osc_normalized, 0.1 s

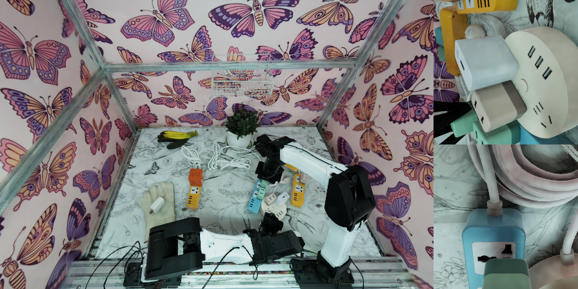R 326 -143 80, -2 1 -100, -42 -91 0, 27. L 174 -141 90, 76 -39 -52, -46 25 -85, 0. Camera -50 70 802, 64 0 -77, -1 -100 -1

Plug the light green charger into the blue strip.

[-0.002, 0.002, -0.005, 0.000, 0.000, 0.000, 1.00, 0.000, 0.000, 0.000, 0.000, 0.000, 0.000, 1.00]
